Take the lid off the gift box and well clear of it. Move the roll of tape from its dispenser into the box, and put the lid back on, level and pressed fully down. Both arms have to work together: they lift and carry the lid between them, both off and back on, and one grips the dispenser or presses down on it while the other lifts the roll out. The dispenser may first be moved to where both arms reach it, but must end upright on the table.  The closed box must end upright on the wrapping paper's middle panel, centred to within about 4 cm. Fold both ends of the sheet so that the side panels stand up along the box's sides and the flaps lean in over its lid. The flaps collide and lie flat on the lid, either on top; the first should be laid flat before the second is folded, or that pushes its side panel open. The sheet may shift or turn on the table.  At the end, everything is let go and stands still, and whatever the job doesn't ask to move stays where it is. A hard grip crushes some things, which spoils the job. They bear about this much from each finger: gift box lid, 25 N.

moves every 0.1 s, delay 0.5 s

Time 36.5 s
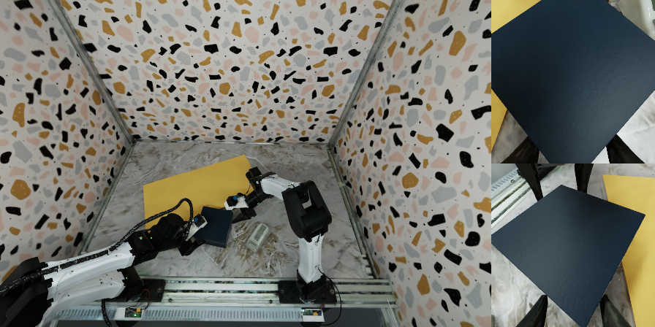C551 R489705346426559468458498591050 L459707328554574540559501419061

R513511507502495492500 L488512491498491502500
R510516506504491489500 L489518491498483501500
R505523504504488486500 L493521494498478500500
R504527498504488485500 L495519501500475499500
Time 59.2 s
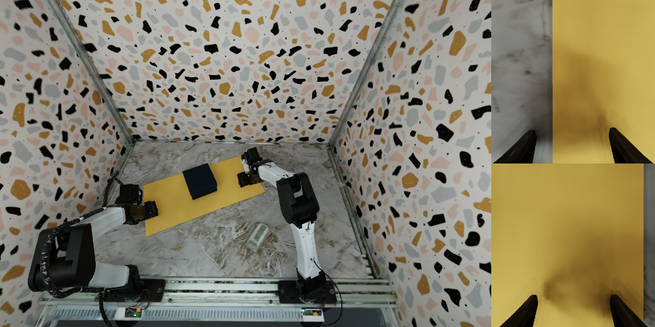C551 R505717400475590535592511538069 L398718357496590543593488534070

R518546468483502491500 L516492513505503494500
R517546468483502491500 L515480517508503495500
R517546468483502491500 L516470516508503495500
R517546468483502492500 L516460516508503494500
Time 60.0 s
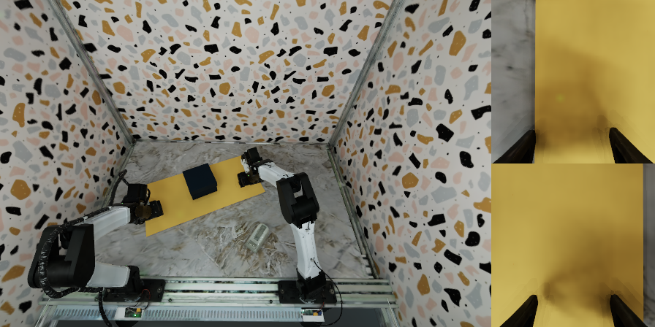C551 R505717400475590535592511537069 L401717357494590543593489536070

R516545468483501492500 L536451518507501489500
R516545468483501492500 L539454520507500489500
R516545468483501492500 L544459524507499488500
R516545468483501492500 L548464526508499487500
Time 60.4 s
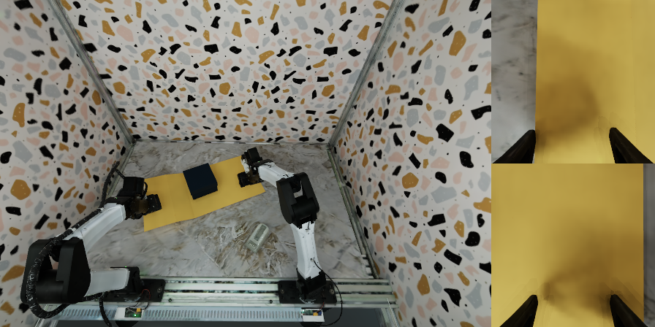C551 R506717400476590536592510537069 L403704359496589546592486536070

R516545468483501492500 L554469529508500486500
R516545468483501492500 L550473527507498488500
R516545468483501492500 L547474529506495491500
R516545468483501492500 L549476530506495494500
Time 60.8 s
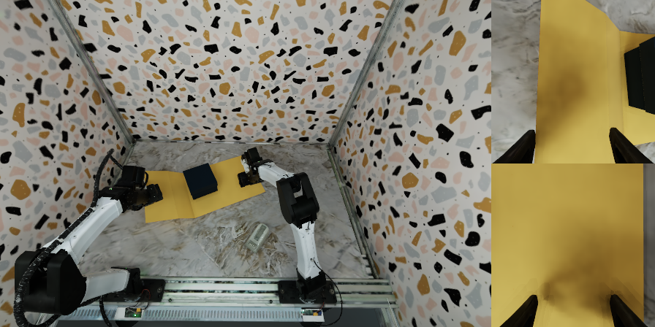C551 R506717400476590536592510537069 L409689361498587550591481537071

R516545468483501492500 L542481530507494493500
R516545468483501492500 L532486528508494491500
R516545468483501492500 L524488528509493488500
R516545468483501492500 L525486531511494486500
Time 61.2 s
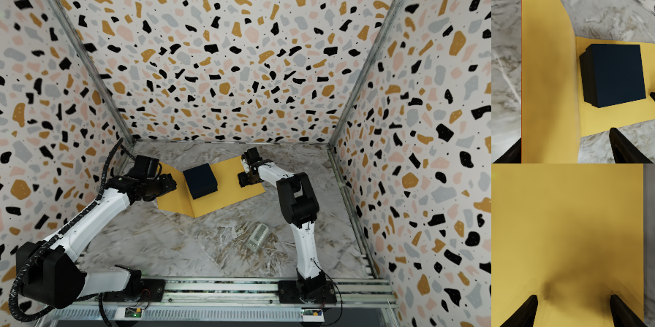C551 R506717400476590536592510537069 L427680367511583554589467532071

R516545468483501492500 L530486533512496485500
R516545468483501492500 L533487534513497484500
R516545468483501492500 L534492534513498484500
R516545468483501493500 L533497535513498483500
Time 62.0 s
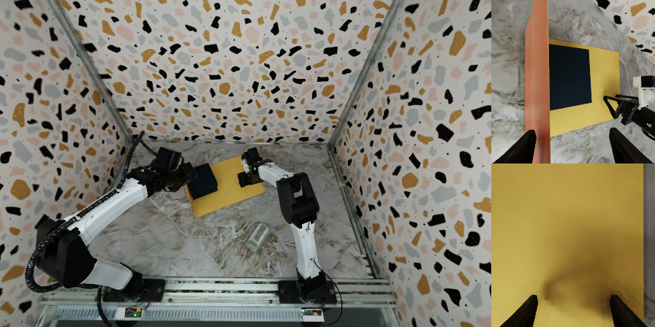C551 R506717400476590536592510537069 L448675377525576560579448533071

R501506494497500499500 L509527519509499493500
R498497500500500501500 L505522516510499495500
R509492504 L501524508504499498500
R519487509 L498531500498499502500
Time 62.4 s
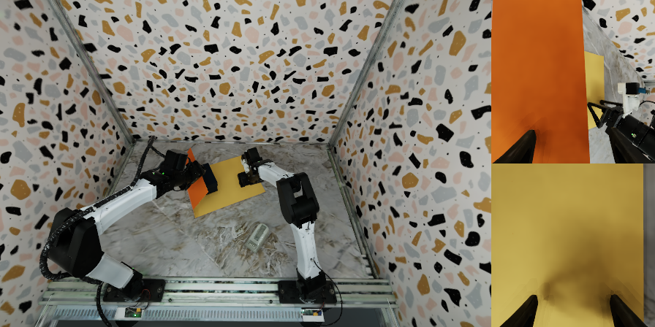C551 R506717400476590536592510537069 L455681383533569564571437532071

R529491515501501501500 L490551484487499507500
R533496521503501501500 L483571470478499511500
R519501517504498502500 L483570470478498511500
R503506511504496502500 L484568472479498511500
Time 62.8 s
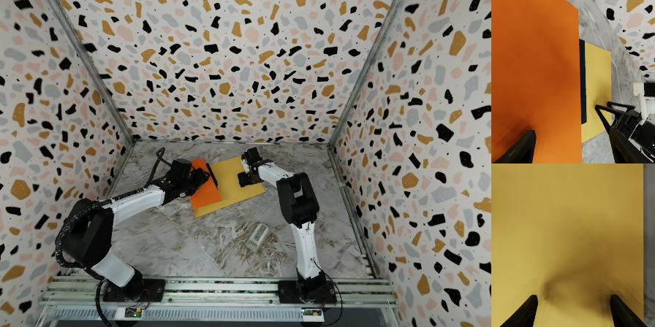C551 R506717400476590536592510537069 L457692385537567565568433530071

R496512501500495501500 L484568472479498511500
R494516493497496500500 L484568472479499511500
R498526483492496498500 L484567472479499511500
R502537474487497496500 L484567472479498511500
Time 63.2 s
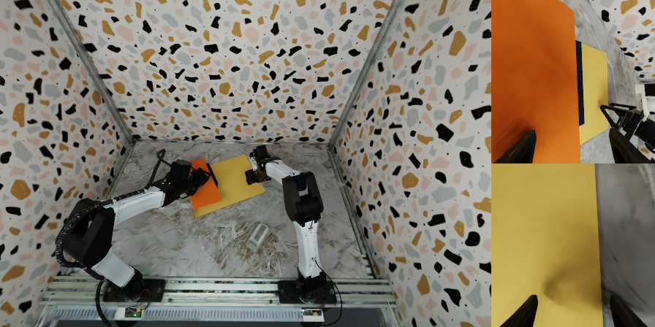C551 R516717403478591535594510532069 L458692385538565566567432529070

R502536475487497497500 L484567472479498511500
R502536475488497497500 L484568472479498511500
R502535476488497497500 L484567471479499511500
R502535476488498497500 L484567471479499511500
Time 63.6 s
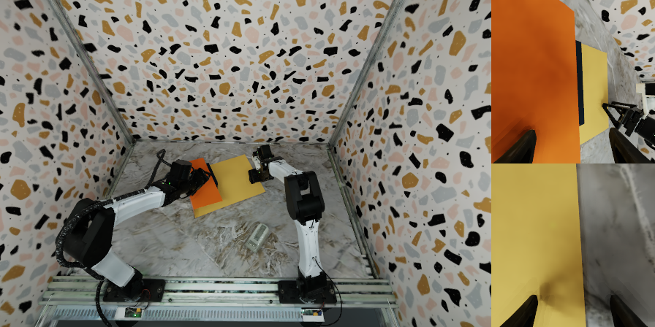C551 R518718405478591536594510532069 L458693385538565566567432529070

R502535475488498497500 L484568471479499511500
R502535475488498497500 L484568471479498511500
R502535475488498497500 L484567472479498511500
R502535475487498497500 L483568472479498511500
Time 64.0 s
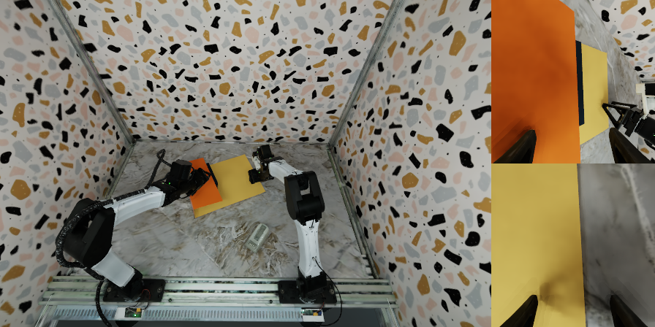C551 R519718405478591536594509533069 L458693385538565566567432529070

R491525474491496500500 L484567471479499511500
R480515474494494503500 L484567471479499511500
R475515471494495503500 L484567471479499511500
R470515470493494502500 L484568471479498511500
R465513469492493504500 L483568472479498511500
R464511469491492506500 L483567472479498511500
R472510473491494506500 L484567471479499511500
R477509476491495507500 L484567471479499511500
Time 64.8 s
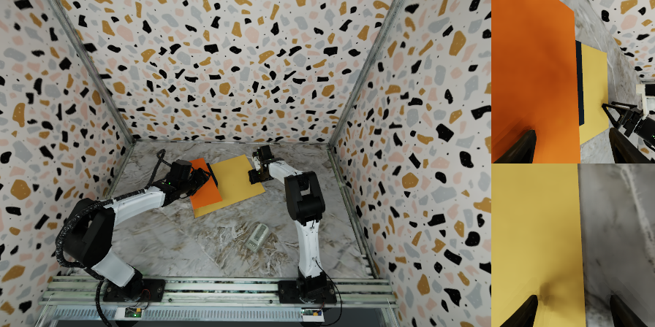C551 R518718405478590538594509534069 L458693385538565566567432529070

R476495482494495507500 L484568471479498511500
R475481489497495508500 L483568472479498511500
R474471487497494508500 L483567472479498511500
R473461486496494509500 L484567471479499511500
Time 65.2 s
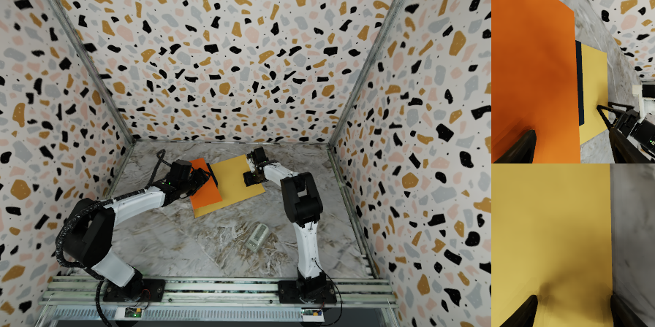C551 R512718402477589538593508537070 L458693385538565566567432529070

R469449482495494511500 L484567471479499511500
R466438480495495514500 L484568471479498511500
R461431478496496515500 L483567472479498511500
R456430476497496516500 L483567471479498511500
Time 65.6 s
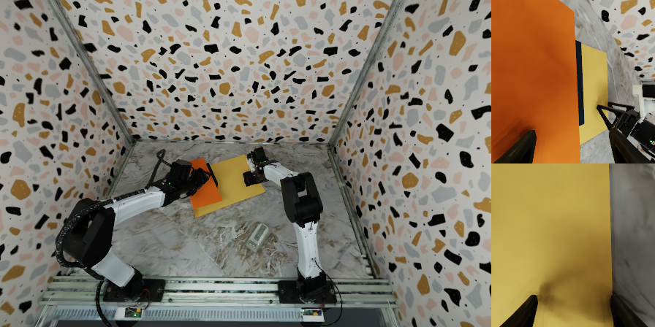C551 R512718402477590538593508536070 L458693385538565566567432529070

R450433474498496517500 L484567471479499511500
R444436473498496518500 L484567471479499511500
R437438471498495519500 L484568471479499511500
R432439470498495521500 L483568471479498511500
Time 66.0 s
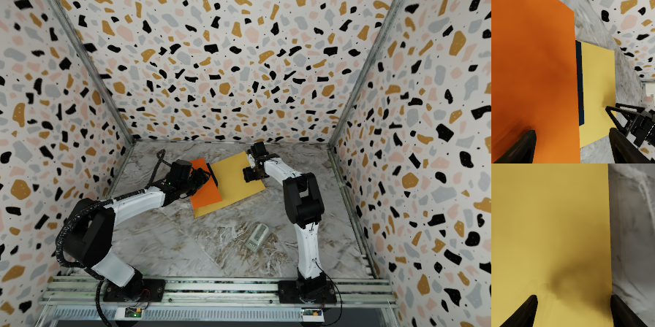C551 R512709402476590536593511534070 L458693385538565566567432528070

R426444466497494522500 L483567471479498511500
R421449464496492523500 L483567471479498511500
R416466463494492519500 L483567471479498511500
R429479470495497511500 L484567471479499511500
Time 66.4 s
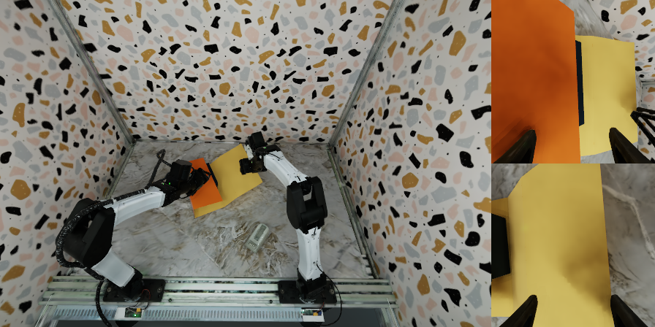C551 R506692400473588539594516530070 L458693385538565566567432528070

R453487485496501508500 L489546481486499508500
R470494492496502507500 L494524490492500504500
R481493497497503507500 L497511496496500502500
R481487499498502509500 L499499500499500500500
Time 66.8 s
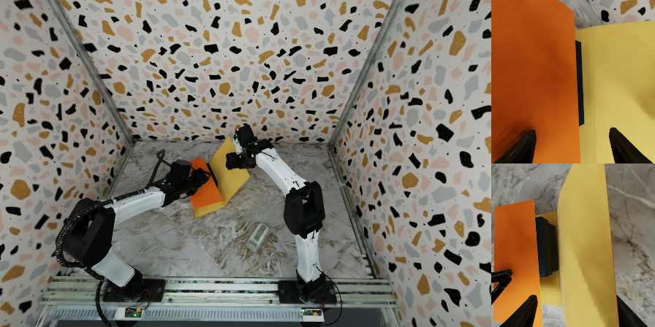C551 R488677393459583537590530533070 L458693385538565566567432528070

R478483499499501511500 L485487493
R475483497500499512500 L471477484
R472484496500499512500 L451468475
R471484496501498512500 L439464471
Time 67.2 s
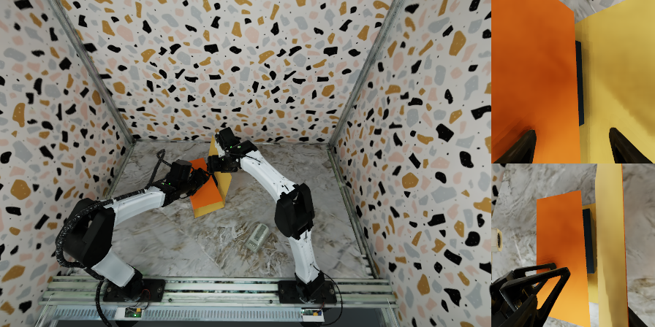C551 R472675386452582532587538533070 L458692385538565566567432528070

R466486496500498514500 L436466466
R462488496499499516500 L438469464500502503500
R458495496497499518500 L446473465499504503500
R456502495496499519500 L453475467499505503500
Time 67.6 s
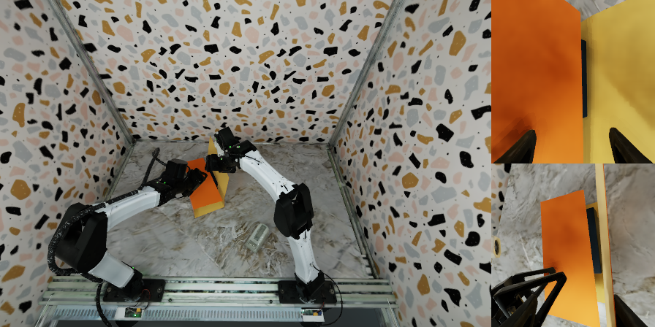C551 R470674386449580531585544528070 L453689382538567564567432531070

R456514497496498518500 L469480477500506502500
R457522500497498517500 L481481486501506501500
R465529503499498514500 L493488494502506501500
R473533504501499512500 L498491500503505501500
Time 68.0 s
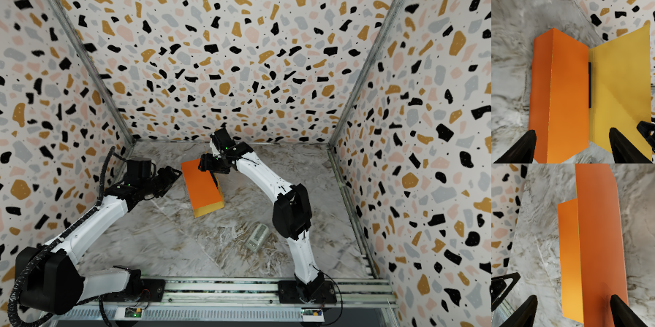C551 R463672384441575530581552527070 L430675372535565568564431532070

R482527505503499510500 L499492504504504502500
R487520506504499509500 L499490507505502502500
R500539496497499499500 L497489508506501502500
R516571485488501487500 L497488509506500502500
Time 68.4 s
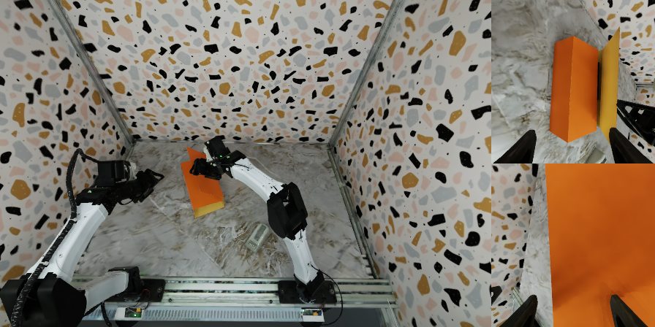C551 R453680383433570525574563522070 L419670364536567565565432534070

R518570484487502485500 L497489509506500502500
R520569485487503484500 L497491508505500501500
R520568487487503483500 L498495506504500501500
R521568486487503483500 L498498504
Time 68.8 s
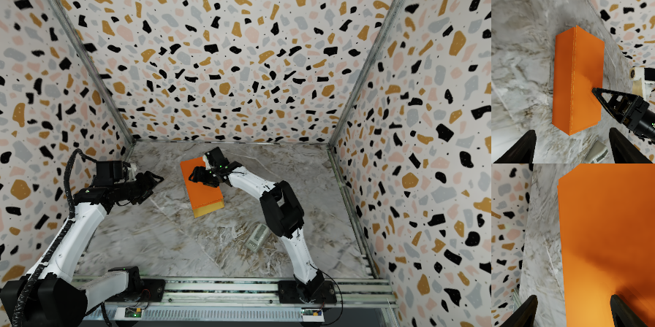C551 R450691383428566523570569522070 L419671362539569562566433533070

R521568487487503483500 L500499502
R521568487487503483500
R521568487487503483500
R521568487487503483500 L500502500
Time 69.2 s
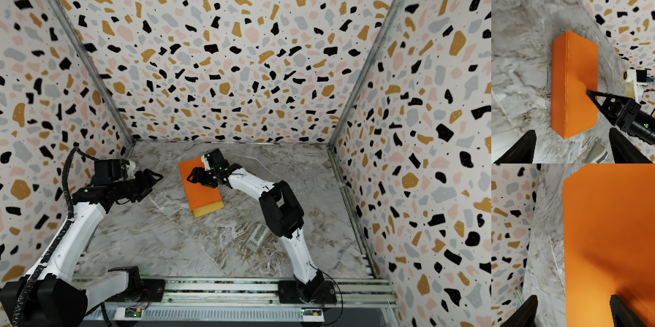C551 R448691382426563523567571524069 L419668364538566564567432530070

R521568487487503483500
R521567487487503483500
R521568487487503483500
R521568487487503483500
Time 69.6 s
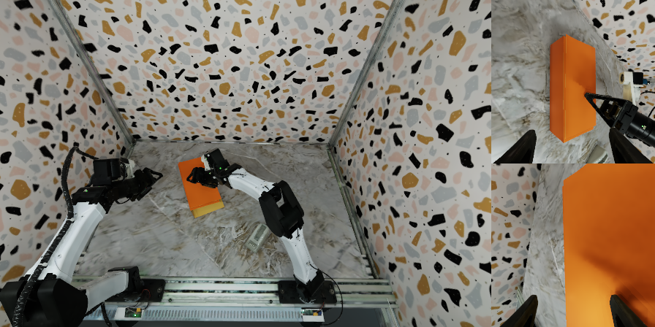C551 R448691382426563523567571524069 L418667365538565566567432529070

R521568487487503483500
R521568487487503483500
R521568487487503483500
R521568487487503483500
R521568487487503483500
R514546491491502488500
R507523496495501494500
R504511498498501497500
R500499500500500499500
R515485504
R530472508
R550457512
R563442513
R558429511504498503500
R548422507506495504500
R530434500506493505500
R518449495505493504500
R507468489504493503500
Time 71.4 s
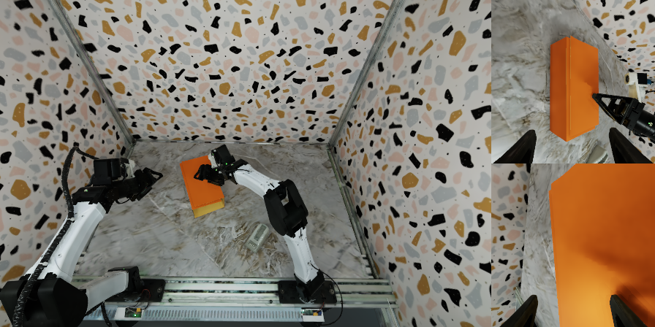C551 R459689385429567522571569517069 L418668365538565566567432529070

R501475490504494503500
R497475493505495503500
R496473495506496504500
R496472497507496504500
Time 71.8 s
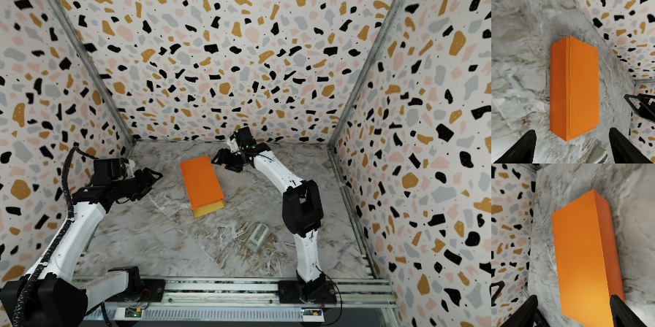C551 R476673391429566525570569516069 L418668365538565566567432529070

R495471498508496505500
R496472498507497504500
R497478499506498503500
R498487501504499502500
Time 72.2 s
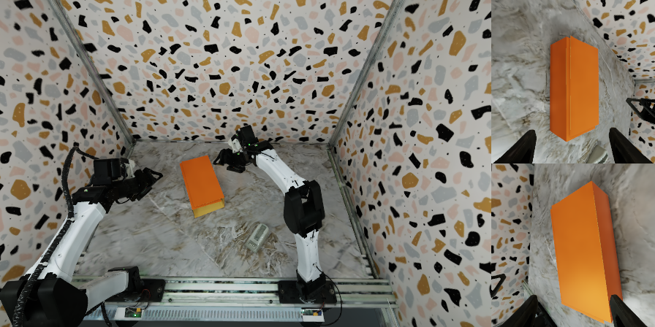C551 R478673389430568521571569515069 L418668365538565566567432529070

R499498501
R499505502
R499506502
R500506502
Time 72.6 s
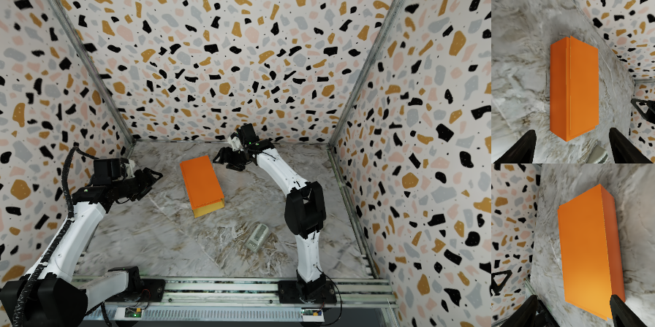C551 R477668389427565522569570520069 L418668365538565566567432529070

R500506502
R500506501
R500506501
R500506501
R500506500
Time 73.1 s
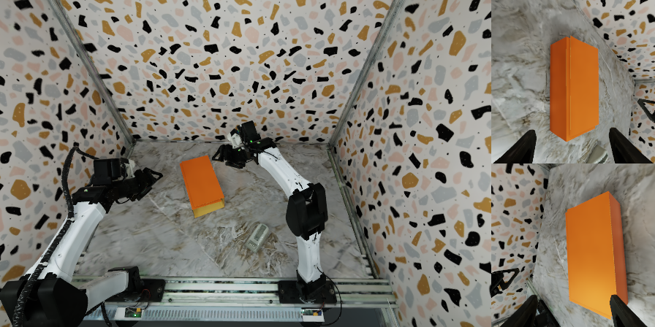C551 R477665389426563523568570523069 L418668365538565566567432529070

R500506500
R500506501
R500506501
R500506500
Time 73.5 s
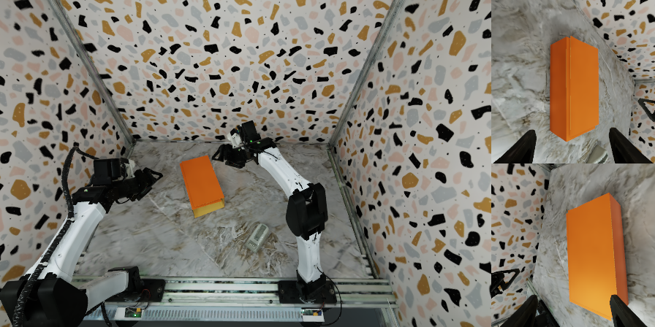C551 R477665389426563524567570523069 L418668365538565566567432529070

R500505500
R500504500
R501504500
R501503500
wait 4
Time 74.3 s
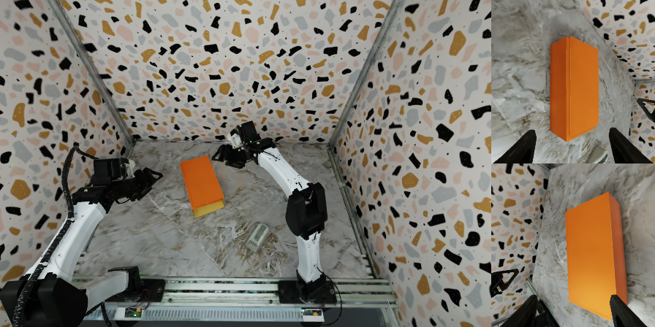C551 R477665389426563523567570523069 L418668365538565566567432529070

hold
hold
hold
hold
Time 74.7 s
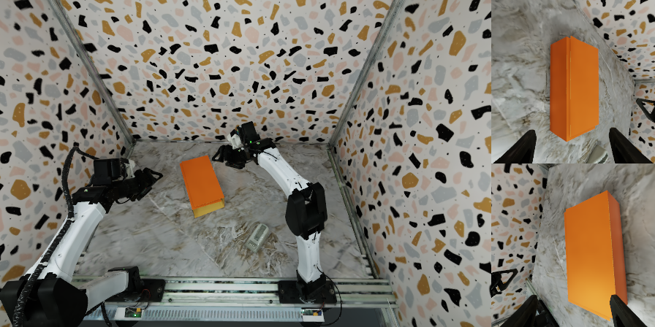C551 R477666389426564523568570522069 L418668365538565565567432529070

hold
hold
hold
hold
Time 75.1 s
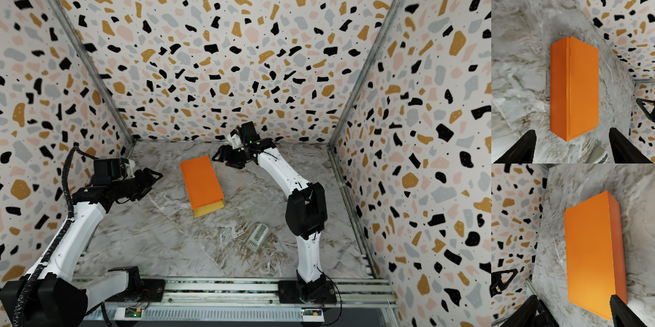C551 R477666389426564523568570522069 L418668365538565565567432529070

hold
hold
hold
hold
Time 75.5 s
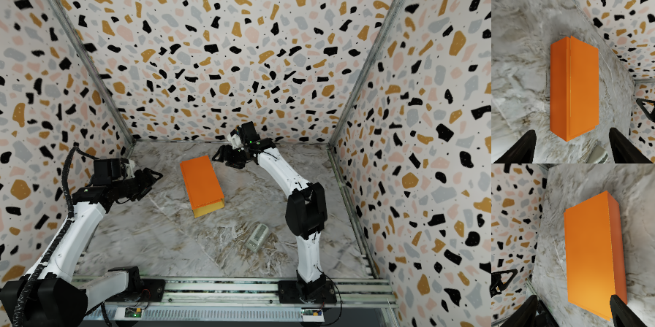C551 R477666389427564523568570522069 L418668365538565565567432529070

done
